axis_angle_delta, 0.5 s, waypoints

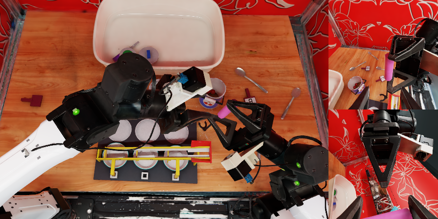R 191 -117 348, 45 85 29, 9 -36 93, 66. L 201 -74 362, 16 -92 -36, -99 -17 0, 41. Camera -12 18 860, 38 -3 -93, 1 -100 3

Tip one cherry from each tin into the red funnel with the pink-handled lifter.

right position: 0.5 0.1 -0.4; rotation: -0.37 0.78 -0.50 1.1; gripper: 5.6
left position: 0.0 0.0 -0.2; rotation: 0.70 0.68 -0.21 0.4; gripper: 4.0
